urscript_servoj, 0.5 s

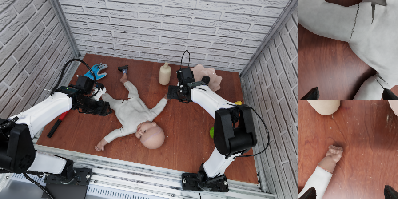R joints 17 98 68 -29 3 19, 411 -194 114, 50 9 -86, -3 -99 -12, 78. L joints -13 82 56 -44 16 -5, 289 185 116, 24 -34 -91, -24 -93 29, 73. Camera -118 -47 846, 56 1 -83, 4 -100 2
servoj([0.2970, 1.7048, 1.1895, -0.5059, 0.0559, 0.3295]) # right
rq_move(34) # right
servoj([-0.2282, 1.4345, 0.9703, -0.7680, 0.2741, -0.0831]) # left
rq_move(48) # left

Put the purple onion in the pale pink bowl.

servoj([0.1482, 1.5763, 1.0296, -0.4621, 0.1431, 0.3562]) # right
rq_move(35) # right
servoj([-0.1975, 1.6525, 1.2417, -0.9208, 0.1417, -0.3538]) # left
rq_move(33) # left
